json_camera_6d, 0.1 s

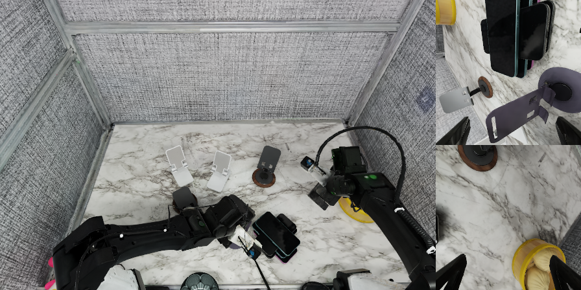R 338 132 837, -1 15 99, 67 -73 12, 91. L 78 243 812, 54 17 83, -58 79 22, 91. Camera 896, -1 -64 -77
{"right": {"position": [0.338, 0.132, 0.837], "rotation": [-0.738, -0.667, 0.096, 0.674, -0.729, 0.121], "gripper": 0.091}, "left": {"position": [0.078, 0.243, 0.812], "rotation": [0.614, 0.595, -0.518, -0.578, 0.786, 0.218], "gripper": 0.091}}

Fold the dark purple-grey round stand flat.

{"right": {"position": [0.338, 0.132, 0.837], "rotation": [-0.738, -0.668, 0.096, 0.675, -0.728, 0.120], "gripper": 0.092}, "left": {"position": [0.083, 0.244, 0.823], "rotation": [0.613, 0.590, -0.526, -0.497, 0.805, 0.324], "gripper": 0.092}}
